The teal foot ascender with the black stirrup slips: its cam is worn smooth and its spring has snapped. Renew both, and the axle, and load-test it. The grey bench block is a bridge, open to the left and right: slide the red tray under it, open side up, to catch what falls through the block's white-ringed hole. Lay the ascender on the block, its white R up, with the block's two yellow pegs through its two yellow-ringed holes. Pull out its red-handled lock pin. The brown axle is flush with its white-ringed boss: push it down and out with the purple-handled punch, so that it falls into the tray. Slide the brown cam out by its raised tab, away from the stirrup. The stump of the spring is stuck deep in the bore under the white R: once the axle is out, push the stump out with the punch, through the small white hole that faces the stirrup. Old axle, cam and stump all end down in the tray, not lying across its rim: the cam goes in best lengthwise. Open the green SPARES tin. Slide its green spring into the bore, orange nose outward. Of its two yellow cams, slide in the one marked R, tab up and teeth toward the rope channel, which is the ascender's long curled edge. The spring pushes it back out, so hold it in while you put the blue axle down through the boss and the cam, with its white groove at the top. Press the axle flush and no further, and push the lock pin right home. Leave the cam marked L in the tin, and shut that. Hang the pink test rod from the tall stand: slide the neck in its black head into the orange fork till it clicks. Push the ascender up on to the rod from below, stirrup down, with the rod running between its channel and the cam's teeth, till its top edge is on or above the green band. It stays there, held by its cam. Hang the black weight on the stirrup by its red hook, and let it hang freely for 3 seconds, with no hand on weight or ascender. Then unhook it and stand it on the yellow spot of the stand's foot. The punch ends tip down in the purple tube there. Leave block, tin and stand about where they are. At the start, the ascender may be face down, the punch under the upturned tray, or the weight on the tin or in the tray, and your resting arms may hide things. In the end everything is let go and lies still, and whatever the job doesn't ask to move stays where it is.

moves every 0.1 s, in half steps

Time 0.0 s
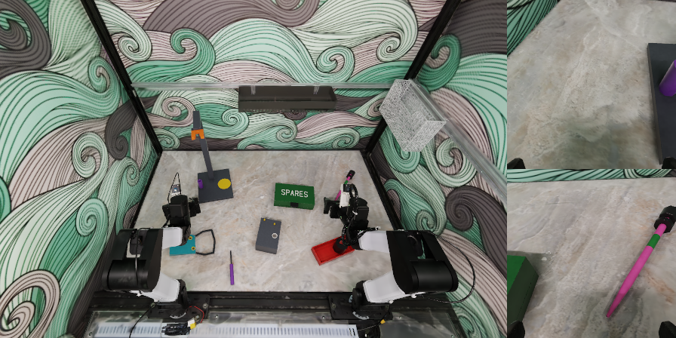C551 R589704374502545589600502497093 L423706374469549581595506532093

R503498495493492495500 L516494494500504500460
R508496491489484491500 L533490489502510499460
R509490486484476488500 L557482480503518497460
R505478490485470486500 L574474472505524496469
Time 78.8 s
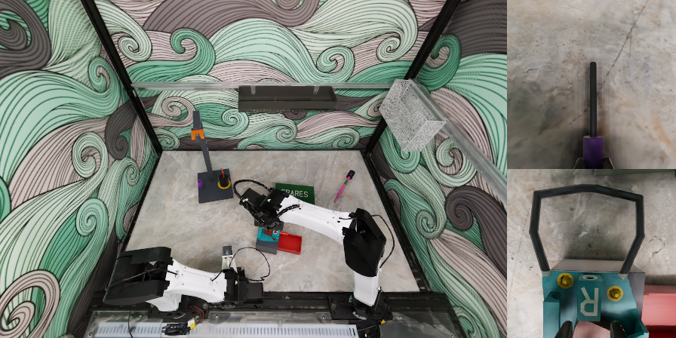C551 R517699344506594532598500482027 L479721308493579562599499512013

R527448482508456506500
R528466483508450506500
R519472489509446508500
R513470494511444509500
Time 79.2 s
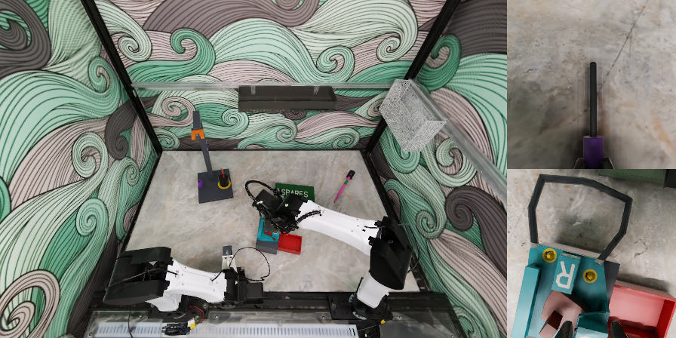C551 R523696340498594535600500505027 L479721308493579562599499512013

R509466495513442512500
R506466495513442512500
R508466493513442512500
R505466493513440512500
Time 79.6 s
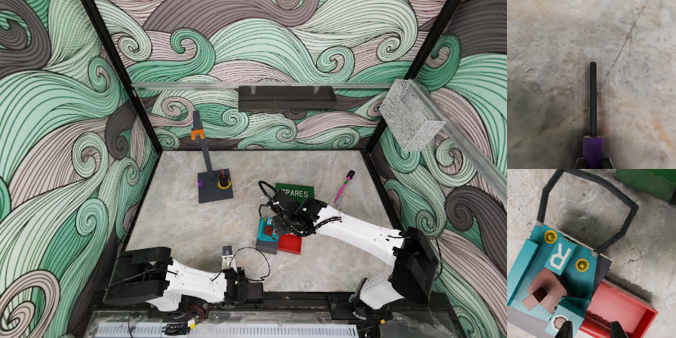C551 R528694339486592536595502530027 L479721308493579562599499512013

R505468493513440512500
R505468490513440512500
R504466489513440512500
R504466489512438514500
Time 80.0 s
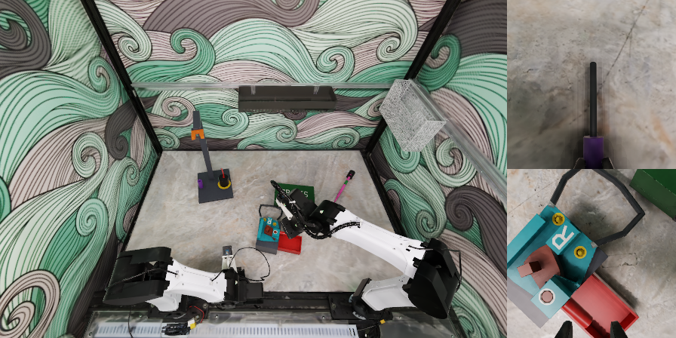C551 R532692337475590535585503553027 L479721308493579562599499512013

R502466487513438515500
R504470486513438515500
R504470480515436514500
R503468482515436514500
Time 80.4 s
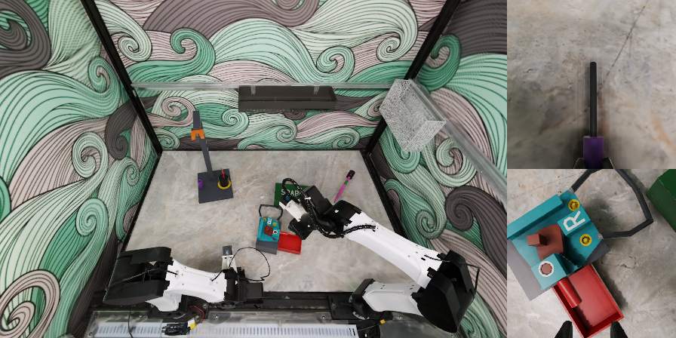C551 R536690336464588530569503573027 L479721308493579562599499512013

R504468480515436514500
R506470476512434514500
R509474471509434511500
R511476467509436511500
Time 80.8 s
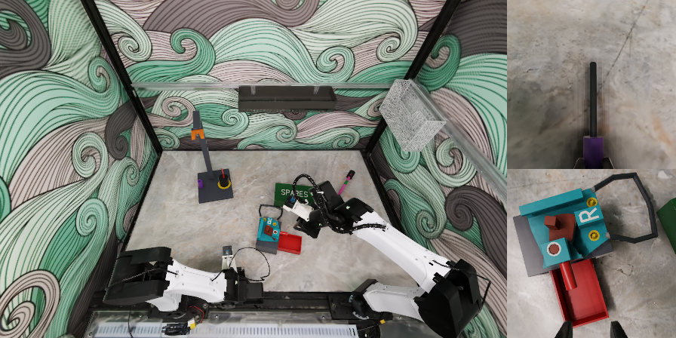C551 R539687335454586524547501588027 L479721308493579562599499512013

R502478469506450510500
R490484474505458512500
R483490478505466512500
R481496482504470510500
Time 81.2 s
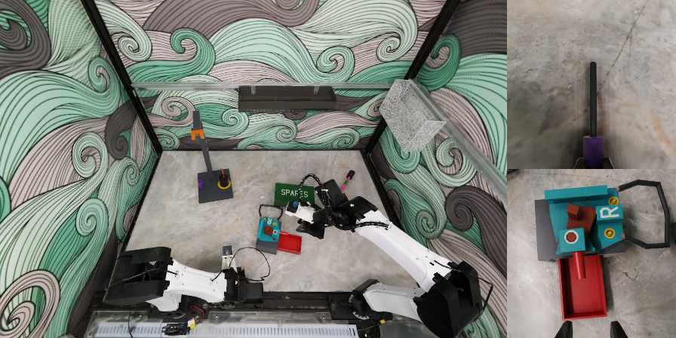C551 R540687333449584518531499595027 L479721308493579562599499512013

R484500485501478510500
R482502489499484508500
R479504492498490510500
R478504496499492508500
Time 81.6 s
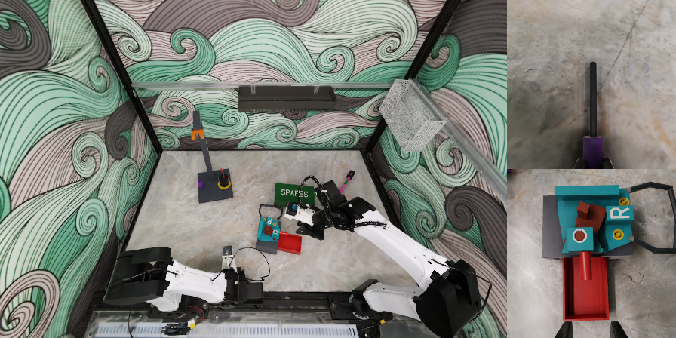C551 R540689332448584515526498597027 L479721308493579562599499512013

R480500496499494508500
R480496496499494508500
R482492495499494508500
R485492495497496508500
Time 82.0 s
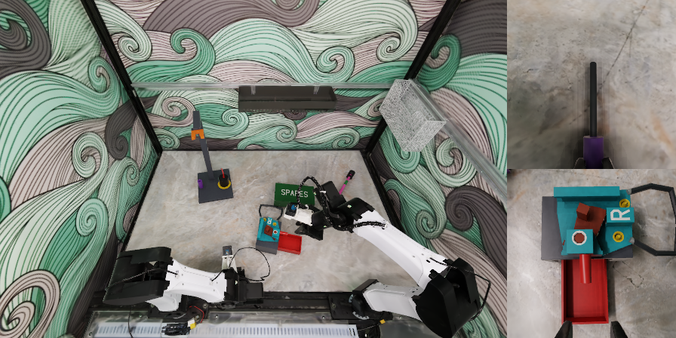C551 R539689333448584516525498597027 L479721308493579562599499512013

R486494493497496508500
R486494493497496508500
R488492495498496507500
R490494495500496506500
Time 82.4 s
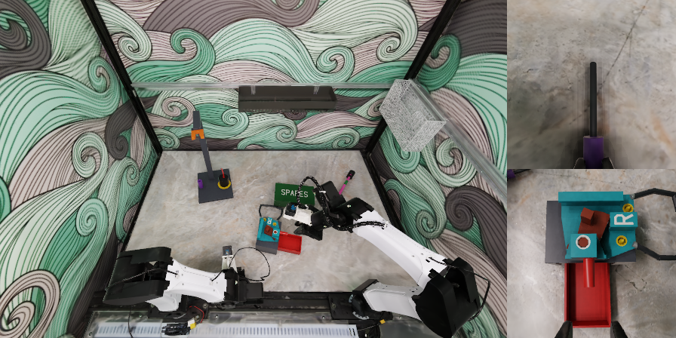C551 R538689332446583514524499597027 L479721308493579562599499512013

R493496498
R497498500
hold
hold
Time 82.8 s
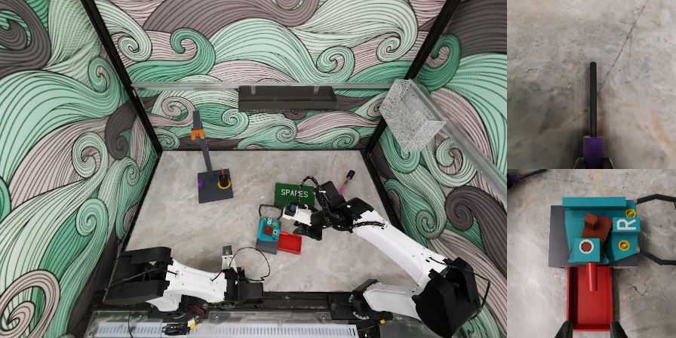C551 R537688332444582513523500597027 L479721308493579562599499512013

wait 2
R494510502
R487520503
R478534506
R475542508
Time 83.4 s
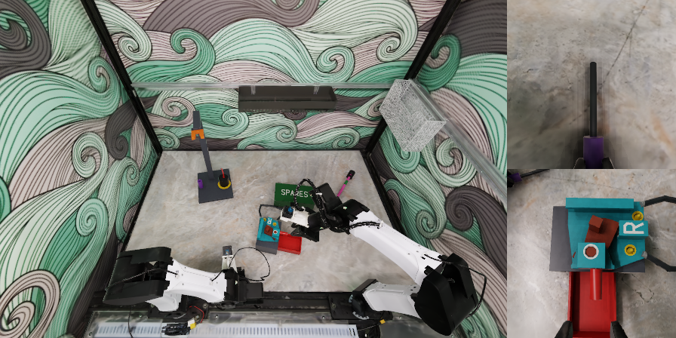C551 R535692331444582512521501598027 L479721308493579562599499512013

R475540514
R479534518502506499500
R483522520504506499500
R487518519504506499500
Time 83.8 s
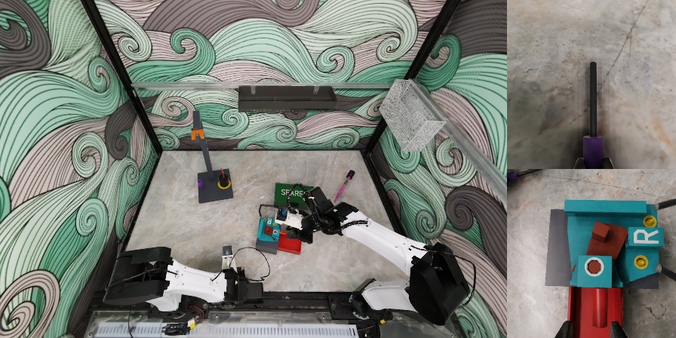C551 R531697332443582510520502598027 L479721308493579562599499512013

R490516516504506499500
R493518514503506497500
R495520512503506497500
R496516511503506495500
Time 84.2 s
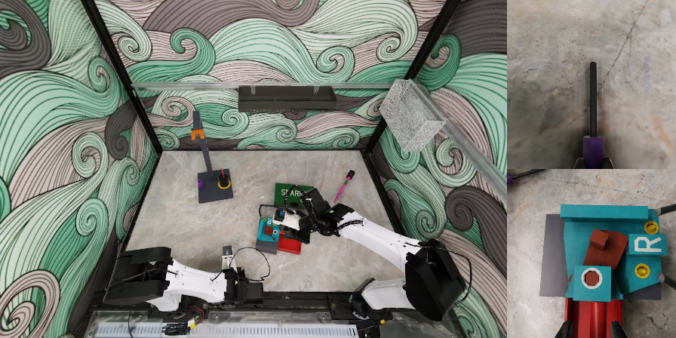C551 R529700333443581511520501598027 L479721308493579562599499512013

R496516511503506495500
R495516512502506496500
R499514511503506497500
R502510511503506497500
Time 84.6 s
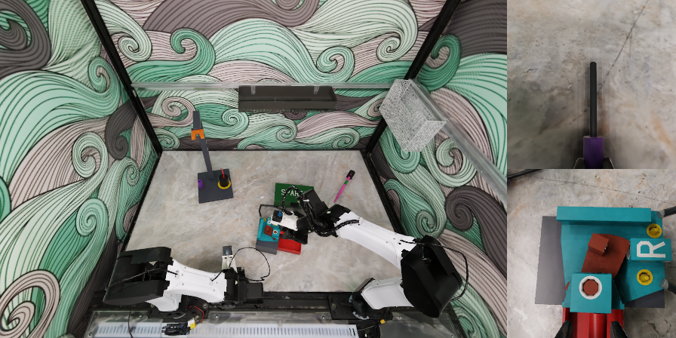C551 R528701333443581511520501598027 L479721308493579562599499512013

R505506509502506496500
R504502510502506496500
R505502509502506496500
R505502509502506496500
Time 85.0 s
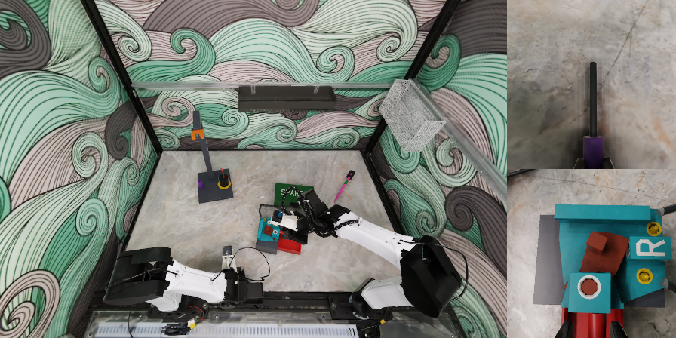C551 R528702333443582511521501598027 L479721308493579562599499512013

R504502507503504497500
R502500506
hold
hold
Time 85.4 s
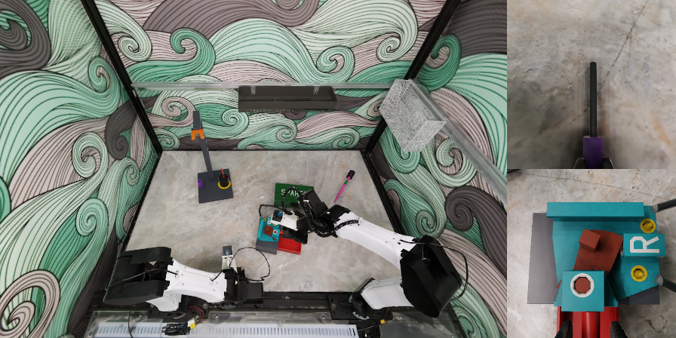C551 R528702334445582513523500597027 L479721308493579562599499512013

hold
hold
R499500498500500500494
R499500498500500500494
R499500498500500500488
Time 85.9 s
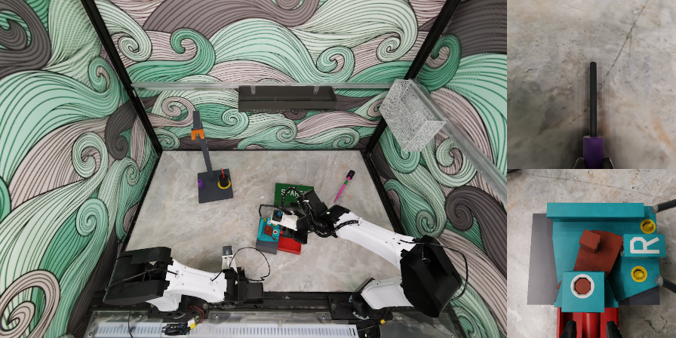C551 R528702334445582513523500597019 L479721308493579562599499512013

R500500500500500500488
R500500500500500500490
R500500500500500500493
R500500500500500500495
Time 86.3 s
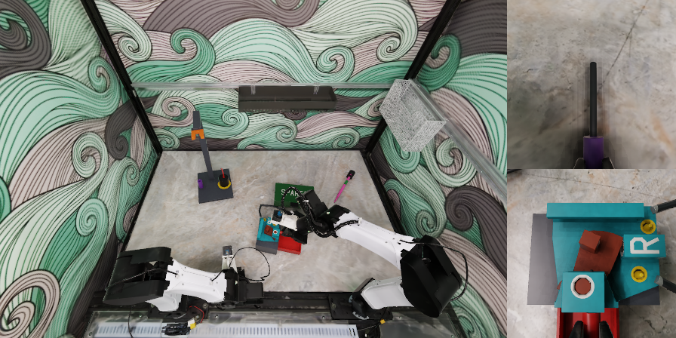C551 R528702334445582513523500597011 L479721308493579562599499512013

R500500500500500500495
R500500500500500500504
hold
hold
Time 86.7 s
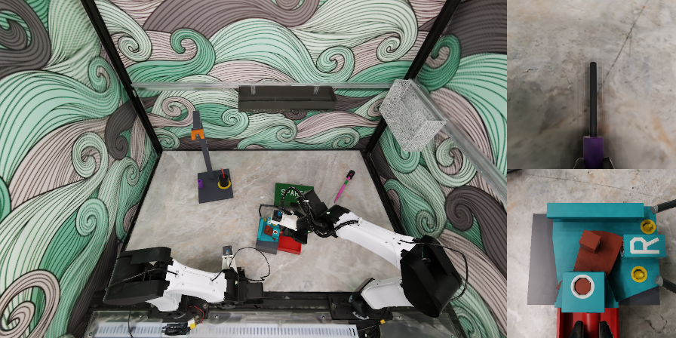C551 R528702334445582513523500597011 L479721308493579562599499512013

hold
R506500500 L502484499
R510500502 L502468499
R517500498 L503442500497500500490
R522500494 L503420503496498498490
R529500493 L505410509488494495490
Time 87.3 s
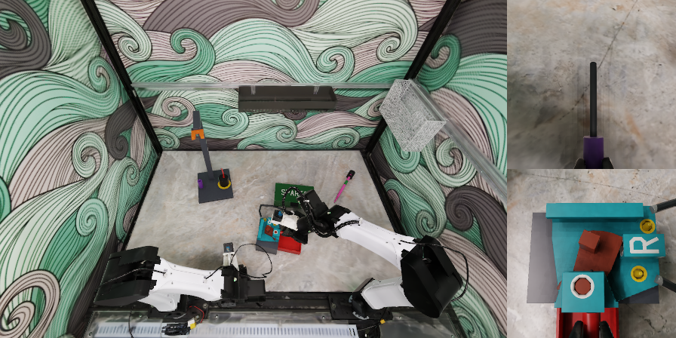C551 R529702334444582513523500597012 L483713308497580560599494513013

R535500491 L503412516479492494490
R533500489 L498432513477492498490
R538500488 L505440512470494497490
R542500487 L514444509464494492490
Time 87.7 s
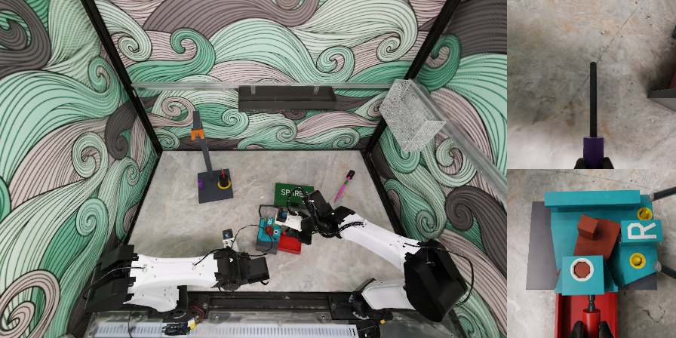C551 R532702334444582514523500597012 L485701312498586551597489522013

R548500485 L523440514460490485490
R549500486 L530440511459490480490
R543500486 L532448506456492480490
R534498481 L534454505453492480490
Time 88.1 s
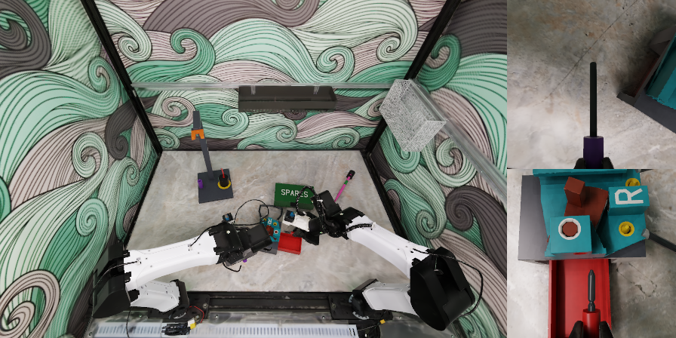C551 R539702334445582516525498597012 L490691317504594535592483535013

R522496492497494500500 L537456505453490477490
R517494507496494501500 L538456504454490474490
R518508532497494503500 L538460501456490474490
R516520555497494503500 L537460500459492475490
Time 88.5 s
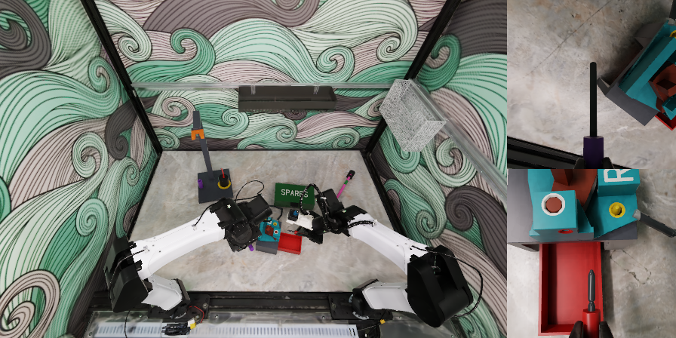C551 R543705336447584514526500597012 L496685321513598516586481547013

R512520556500494506500 L530468495466494479490
R505526557504492507500 L531466496466494479490
R500532558508490509500 L534464499463492476490
R497526548508490509500 L530468501469492479490
